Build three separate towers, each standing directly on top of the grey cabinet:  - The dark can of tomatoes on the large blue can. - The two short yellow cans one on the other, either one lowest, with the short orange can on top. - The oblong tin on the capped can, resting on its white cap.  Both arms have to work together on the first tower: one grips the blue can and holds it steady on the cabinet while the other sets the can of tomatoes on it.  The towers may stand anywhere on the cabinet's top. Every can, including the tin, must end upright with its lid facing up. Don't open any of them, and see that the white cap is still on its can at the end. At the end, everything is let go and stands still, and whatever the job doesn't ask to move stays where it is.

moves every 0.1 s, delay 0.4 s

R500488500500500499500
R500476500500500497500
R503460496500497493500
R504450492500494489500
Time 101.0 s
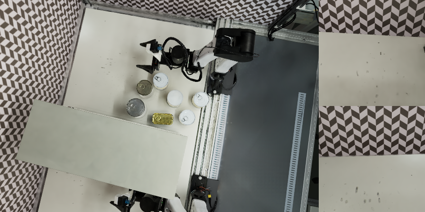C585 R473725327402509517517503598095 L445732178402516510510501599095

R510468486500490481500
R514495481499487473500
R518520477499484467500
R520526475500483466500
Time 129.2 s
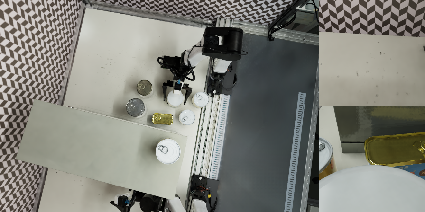C585 R515751276481526405402501520095 L445732178402516510510501599095

R500500500500500500460
R500500500500500500460
R500500500501500500460
R500500500501500500460
R500500500501500500460
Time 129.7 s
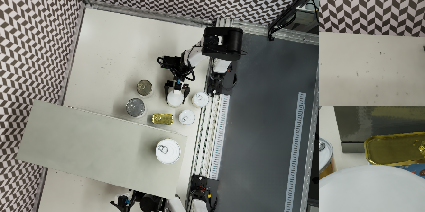C585 R515751276481526405402501520075 L445732178402516510510501599095

R500488500
R500476500
R496456500500501500490
R490439500499502502490
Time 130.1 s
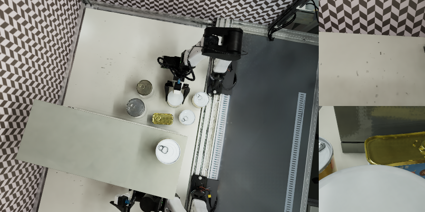C585 R515751276481526405402501520074 L445732178402516510510501599095

R481431498498506502490
R476430496498509499490
R469433495497512497490
R460431496498515498490
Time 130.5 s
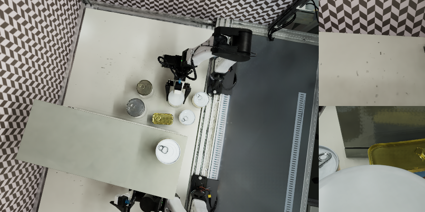C585 R515742276480528406402500521074 L445732178402516510510501599095

R452428497498518501490
R449424498499519504490
R460440500499515506490
R459437501499516508490
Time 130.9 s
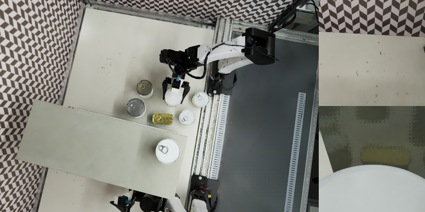C585 R509725274474528408404504529074 L445732178402516510510501599095

R458433501500517509490
R451421499500519511490
R460432501500516513490
R459434502500517512490
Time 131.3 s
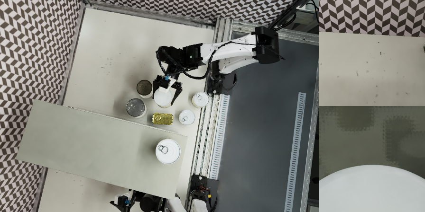C585 R498712272463530412409510541074 L445732178402516510510501599095

R458436503500519510490
R451422501501520511490
R461428503500517514490
R462424505500518514490
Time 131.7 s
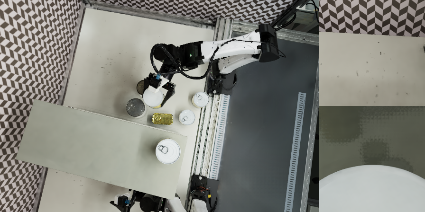C585 R489698270453530417415509552074 L445732178402516510510501599095

R461425505500519513490
R466434504500516513490
R464425505499518515490
R464420506499520515490
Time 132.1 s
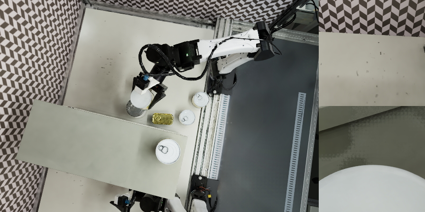C585 R478686268443533424422509562074 L445732178402516510510501599095

R469426505499516515490
R469423506499516517490
R472426508498517516490
R477434508498514516490
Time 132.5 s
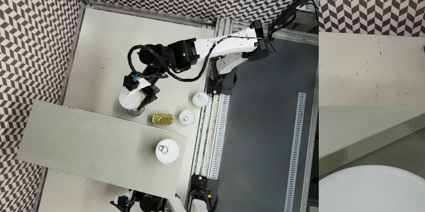C585 R470678267437536431429509570074 L445732178402516510510501599095

R485442508498511517490
R494451511497508516490
R495451510497507517490
R494447508497506519490
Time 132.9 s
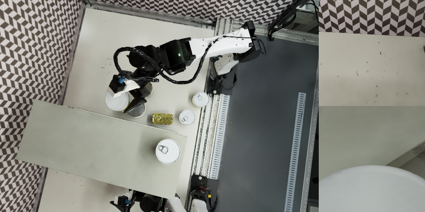C585 R460667265430538440437507578074 L445732178402516510510501599095

R494445508496506520490
R495447506496504519490
R496454504496503517490
R498462503497502515490
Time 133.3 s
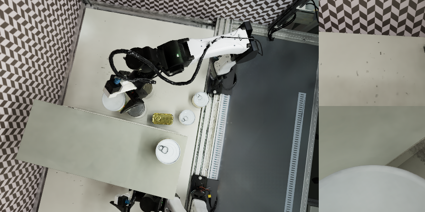C585 R460668266429541443440508580074 L445732178402516510510501599095

R499470502497501513490
R500476501498500510490
R501481500498500508490
R500489500499500505490
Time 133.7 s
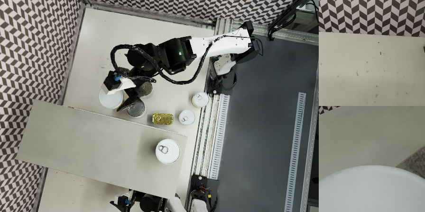C585 R459662267424535445442504582074 L445732178402516510510501599095

R499496500
hold
R499504500
R499505500
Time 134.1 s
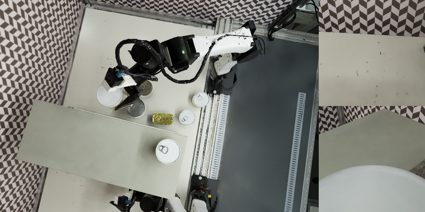C585 R459655267421527445443501582074 L445732178402516510510501599095

R499505500
R499505500
R499505500
R499505500
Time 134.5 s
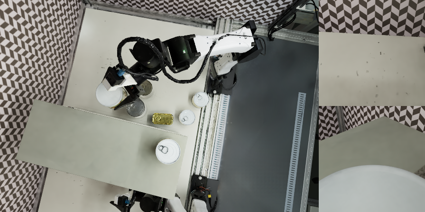C585 R458654267420525445443500582074 L445732178402516510510501599095

R499505500
R499505500
R492507487500501498490
R484509474500503498490
R483509473500503498490
R476508468500504499490
R472506470500506500490
R469500466499507502490
R477497475498506502490
R478498476498506502490
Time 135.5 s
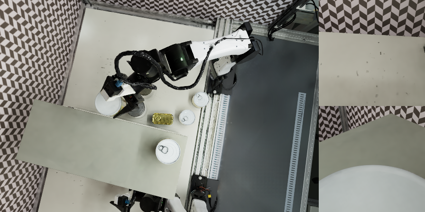C585 R456658259422528445442500582074 L445732178402516510510501599095

R479497480498507502490
R478495478498506503490
R481499478498505502490
R483502481498504501490
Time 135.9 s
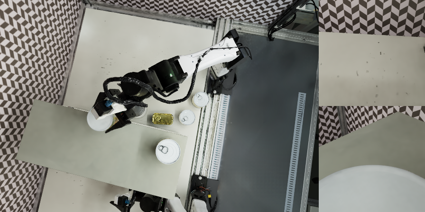C585 R450660249420530448445500584074 L445732178402516510510501599095

R485501485498504501490
R488497490498504502490
R492498493498503502490
R494500495498502502490
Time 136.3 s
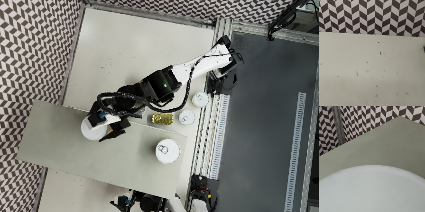C585 R446661244418529451448499585074 L445732178402516510510501599095

R495502496498502502490
R495504496498502502490
R495509496
R497510496
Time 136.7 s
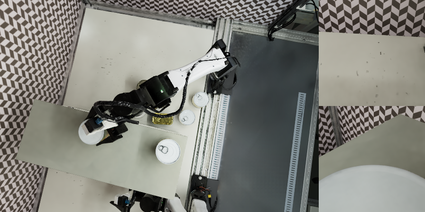C585 R444662241417529453450499587074 L445732178402516510510501599095

R499508497
R500508498
R502509499
R502509499
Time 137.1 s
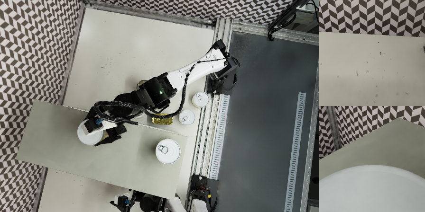C585 R442662241416526453451499587074 L445732178402516510510501599095

R502509499
R502509499501500497490
R502509499501500497490
R502509499501500497490
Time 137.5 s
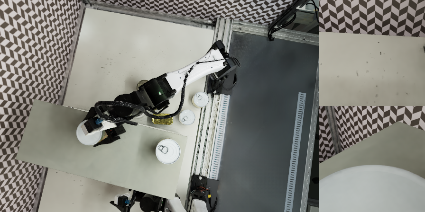C585 R442662240415524453451499587074 L445732178402516510510501599095

R502508499501500497490
R502508499502500497490
R501508499502499497490
R502508499502499497490
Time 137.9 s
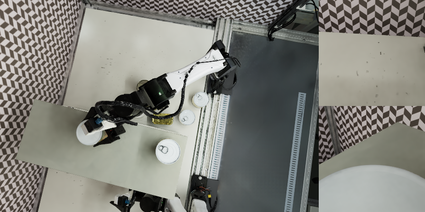C585 R442662241415524453452500588074 L445732178402516510510501599095

R501508499502499497490
R501508499502499497490
R501508499501499497490
R501508499501499497490
